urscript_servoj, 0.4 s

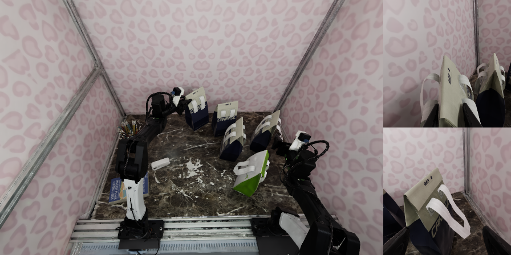R joints -19 55 22 29 -7 7, 339 -394 237, 98 -19 -8, -20 -97 -14, 89. L joints -11 118 93 26 43 9, 565 82 304, 60 -80 0, -79 -59 -14, 28. Camera -103 70 877, 63 0 -77, -2 -100 -1
servoj([-0.3333, 0.9532, 0.3783, 0.5092, -0.1256, 0.1252]) # right
rq_move(0) # right
servoj([-0.1940, 2.0633, 1.6228, 0.4484, 0.7426, 0.1522]) # left
rq_move(174) # left

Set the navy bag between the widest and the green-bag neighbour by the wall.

servoj([-0.1583, 2.2823, 1.9100, 0.3182, 1.0392, 0.1840]) # left
rq_move(255) # left
